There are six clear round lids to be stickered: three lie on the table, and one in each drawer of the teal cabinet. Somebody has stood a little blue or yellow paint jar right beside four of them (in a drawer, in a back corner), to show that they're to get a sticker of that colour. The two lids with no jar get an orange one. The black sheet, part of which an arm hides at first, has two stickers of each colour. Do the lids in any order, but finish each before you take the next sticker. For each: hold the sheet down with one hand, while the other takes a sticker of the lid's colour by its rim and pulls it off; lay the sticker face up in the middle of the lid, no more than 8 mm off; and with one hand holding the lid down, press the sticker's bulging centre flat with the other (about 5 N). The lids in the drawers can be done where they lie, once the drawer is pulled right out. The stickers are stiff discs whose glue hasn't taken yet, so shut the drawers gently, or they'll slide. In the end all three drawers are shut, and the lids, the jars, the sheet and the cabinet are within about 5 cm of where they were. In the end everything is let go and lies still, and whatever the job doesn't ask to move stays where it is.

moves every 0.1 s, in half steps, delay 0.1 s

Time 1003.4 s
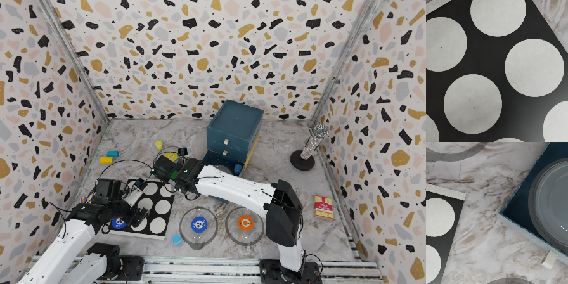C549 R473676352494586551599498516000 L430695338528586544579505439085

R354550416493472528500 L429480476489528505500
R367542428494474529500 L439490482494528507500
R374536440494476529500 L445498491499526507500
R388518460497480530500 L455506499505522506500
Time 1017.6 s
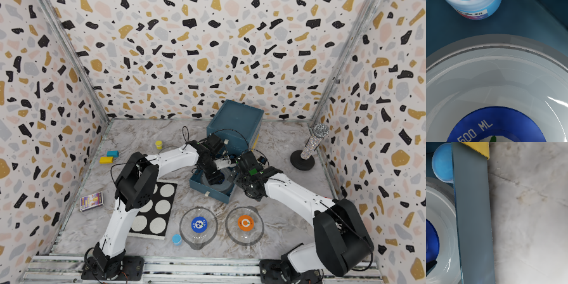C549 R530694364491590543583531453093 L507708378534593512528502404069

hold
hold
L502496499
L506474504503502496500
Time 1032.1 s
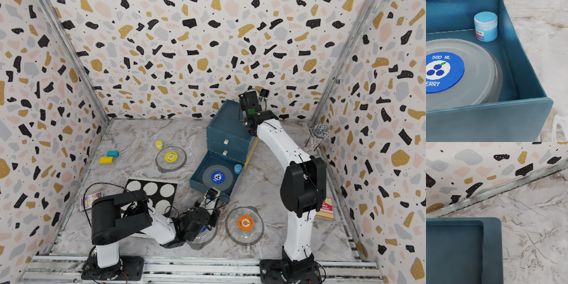C549 R548656422538559572589498455044 L507701349553535577582502443000

R498516501497500499469 L504512509501500506500
R498516501497500499469 L506512508501500506500
R498516501497500499483 L503510507
R500516500 L502508504
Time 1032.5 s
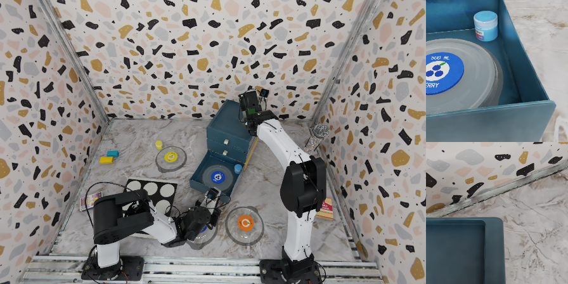C549 R548656422537559572589499455014 L507702350552536577582503443000

R502516499 L499504503
R500516500
R502514499
R502514499495500498486
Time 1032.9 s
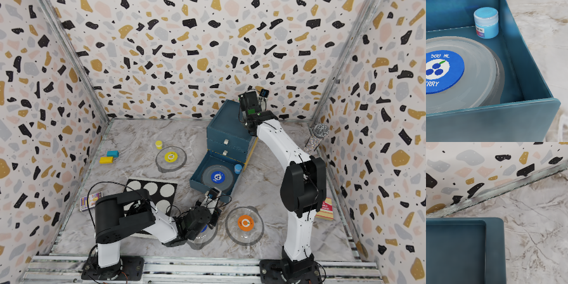C549 R548656422537558572589499455014 L507702350552536577582505443000

R502514499495500498486
R500514500495500498487
R500514500
R500514500
R500512500
R500512500
R502512499
R500512500
R500510500
R498510501
R500510500
R500510500
R500510500 L502500504
R499510498 L503500507
R499510498 L507498514
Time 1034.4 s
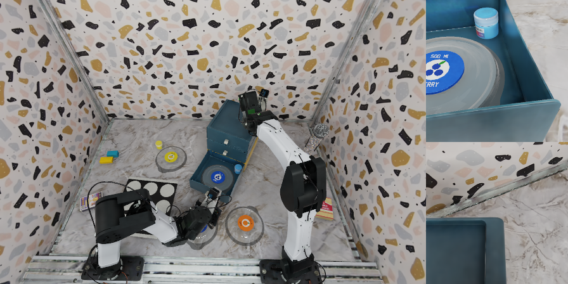C549 R548656422537558572589499455014 L507703351552537577582504443000

R501512497 L511494519503500496500
R501510497 L514492524
R501510497 L515494528506500495500
R501512497 L521490541507500492500
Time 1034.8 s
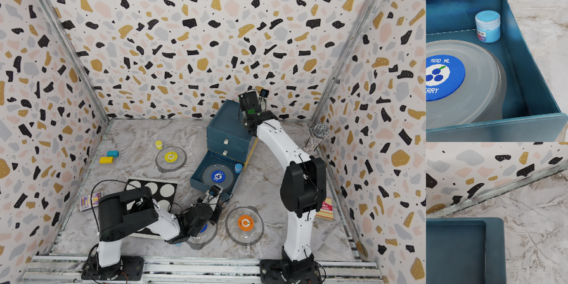C549 R548656422537558572589499455014 L509703354552536578582504444000

R501512497 L524486551509500491500
R501512497 L531484565513500490500
R501512497 L535482574515500489500
R501512497 L538480581516500488500
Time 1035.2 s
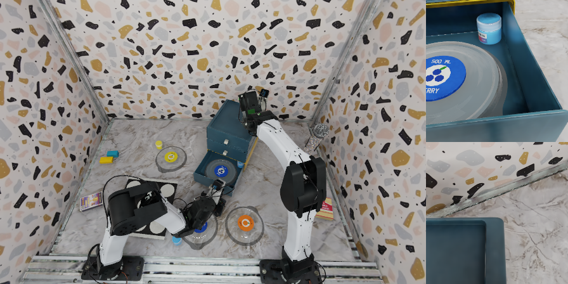C549 R548656422537558572589499455014 L512703362552532579583503444000

R501512497 L539480583516500488500
R501512497 L538482581517502490500
R501512497 L537484580517502490500
R501510497 L535484574515502491500
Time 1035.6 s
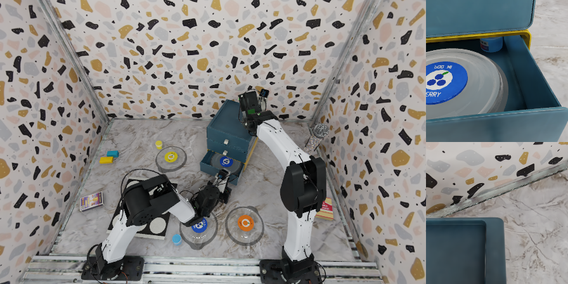C549 R548656422537558572589499455014 L520703377553524581583503445000

R501512497 L532486569514502491500
R502512499 L527488558512502492500
R501510497 L523488549511502495500
R501512497 L516488539511500495500
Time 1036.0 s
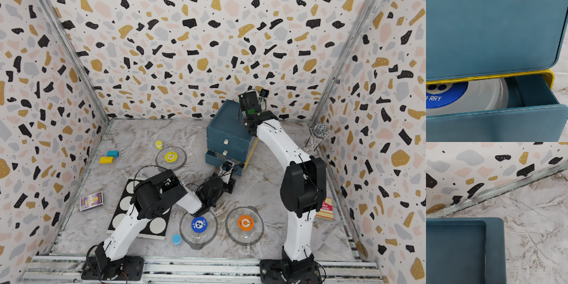C549 R548656422537558572589499455014 L524703387554519582584503445000

R498512496 L512486534509500496500
R492516493494496501490 L508480532508498494500
R486520489489494501490 L504474531509498491500
R479526483487492501490 L500468529509496491500
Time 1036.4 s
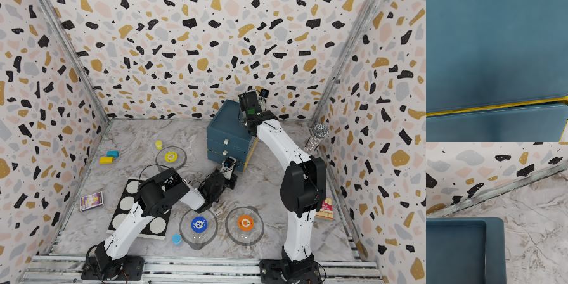C549 R548656422537558572589499455014 L526703392554516583584503445000

R470532479484488503490 L497462526511496490500
R463536473479486503490 L495456531512494488500
R457540469478484504490 L494450534514494487500
R456542468477484502490 L494448534514494487500
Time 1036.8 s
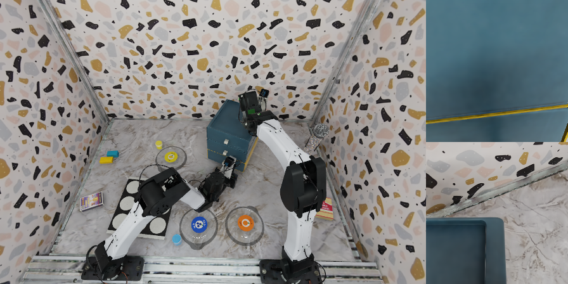C549 R548656422537558572589499455014 L526702392554515583584503445000

R454546464475482503490 L493446537514494487500
R454546464475482503490 L493446537514494487500
R454548464473482504490 L493446537514494487500
R454548464473482504490 L493446537513494485500
R454548464473482504490 L493446537514494487500
R454548464473482504490 L493446537514494487500
R454548464473482504490 L493446537514494487500
R454548464473482504490 L493446537513494485500
R454548464473482504490 L493446537514494487500
R454548464473482504490 L493446537514494487500
R454548464473482504490 L493446537513494485500
R469526472484488503490 L494462525509496491500
R483506482492494502490 L498478514505498496500
R492492488498496501490 L495484509505498496500
R499478494504500503490 L495490504503498496500
R497480493504498503531 L494482510504496494500
R497480493504498503531 L491476513506494493500
R498436496516500506524 L490474511506494493500
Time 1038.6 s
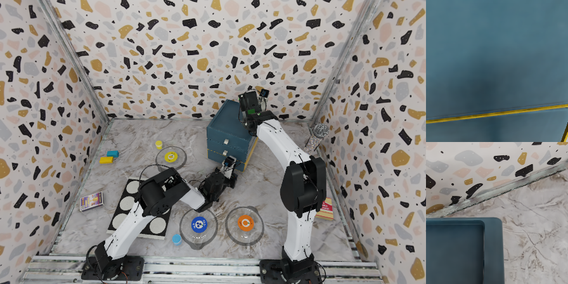C549 R549656422540558571588497453042 L526702392554515583584503445000

R496392500528500509500 L492472511506496493500
R503372483528498509500 L483468497506496493500
R511352466528498509500 L474462483506496493500
R528368434526498508500 L460454466506496493500
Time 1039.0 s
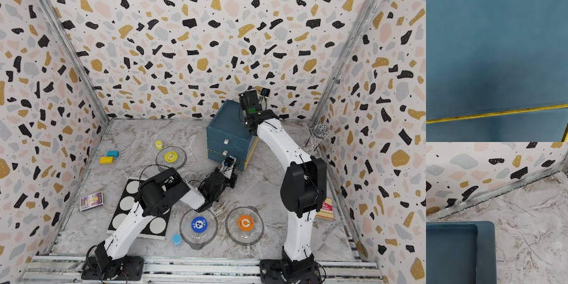C549 R549653420540557572588497453043 L525703391553516583584503446000

R543386409524498509500 L451436452505496491500
R558436380519496507540 L448412445509498487540
R568478373515496504540 L445400444511498486540
R562500383512494503532 L450410446509498487540
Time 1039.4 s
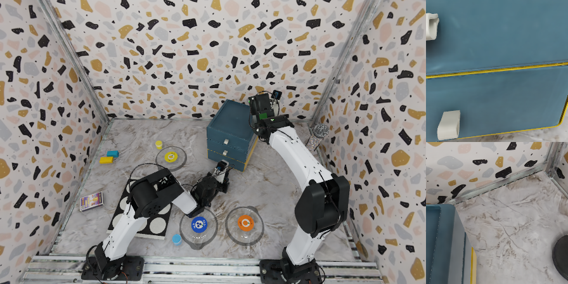C549 R557648405540557572588498453072 L516701385552518583584504446027

R551500401515494504512 L456426448506500490540
R534486427516492506506 L464444457505500491540
R527482441517492508500 L470456463504500494528
R513472463519492507500 L478464473504500494512
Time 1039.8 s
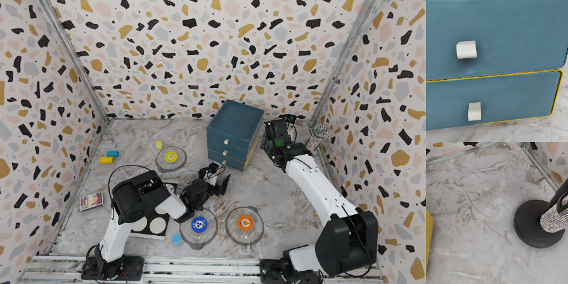C549 R567657385541561568588494452094 L509694378553516583584504446086

R507470477518492505500 L484468476504500494500
R497460495520492504500 L492468484504500494500
R495456504520492506500 L496468486506500493500
R494450510522494505500 L498468490506500493500
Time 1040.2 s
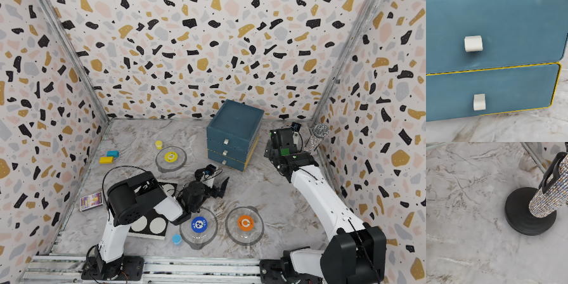C549 R569660380540563567588494454094 L507693376553517583584504446094

R494448510522494505500 L498470490506500493500
R494448510522494505500 L498470490504500494500
R494448510522494505500 L498470490504498494500
R495454509520496504500 L498474492504498494500
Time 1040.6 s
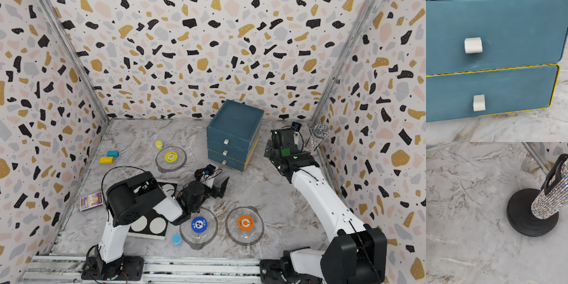C549 R569659380538562569589496455094 L507692376553516583584504446094

R497470508512498503500 L498484496
R498486505507498501500 L496498500
R500496504 L496502502
hold
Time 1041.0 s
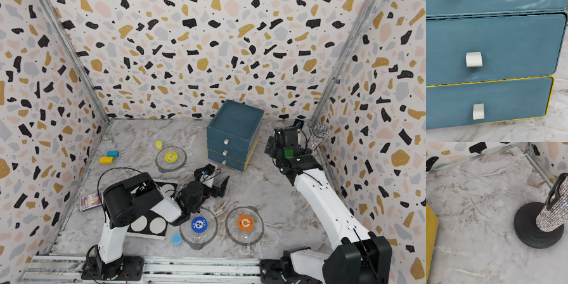C549 R569654381536557574590500456094 L507689375553514584584503446094

hold
hold
hold
hold
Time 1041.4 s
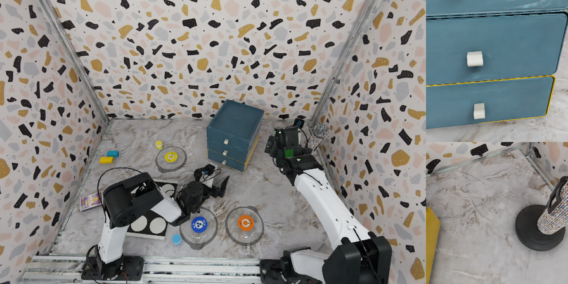C549 R569654381536557574590501456094 L507689375553514584584503446094

hold
hold
hold
hold
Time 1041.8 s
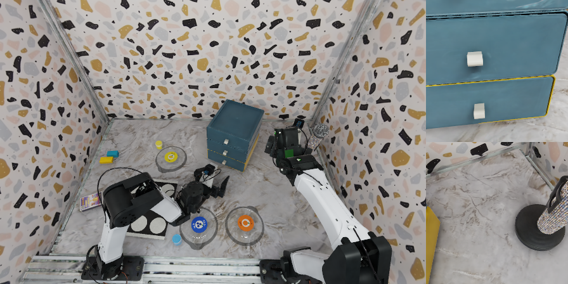C549 R569654381536557574590501456094 L507689375553514584584503446094

hold
hold
hold
hold
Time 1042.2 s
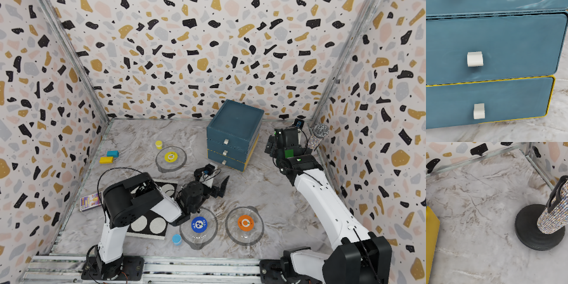C549 R569654381536557574590501456094 L507689375553514584584503447094

hold
hold
hold
hold
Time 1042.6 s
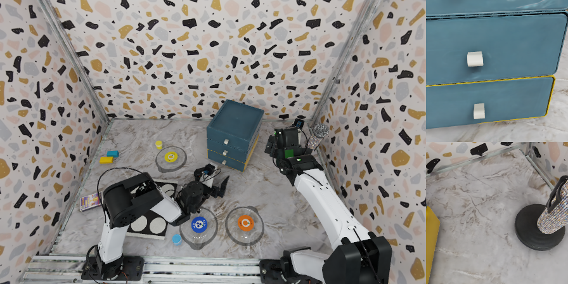C549 R569654381536557574590501456094 L507689375553514584584503447094

done
